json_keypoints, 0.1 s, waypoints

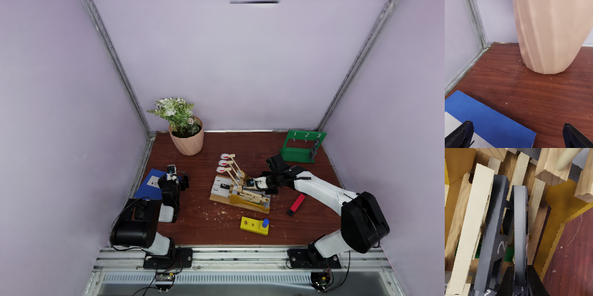R 293 -108 92, 26 38 -89, 95 5 30, 11. L 358 325 95, 94 19 -28, 17 -98 -8, 86. Camera -123 67 884, 64 1 -77, 0 -100 -1
{"right": {"points": [261.1, -152.8, 198.7, 277.7, -108.4, 87.4, 307.4, -106.7, 96.8]}, "left": {"points": [245.1, 303.1, 128.1, 367.2, 273.3, 90.5, 349.3, 377.6, 99.5]}}

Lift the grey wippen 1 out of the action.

{"right": {"points": [262.3, -152.7, 196.3, 283.3, -108.6, 86.2, 302.4, -107.6, 92.1]}, "left": {"points": [245.2, 303.2, 128.2, 367.3, 273.3, 90.7, 349.4, 377.6, 99.6]}}
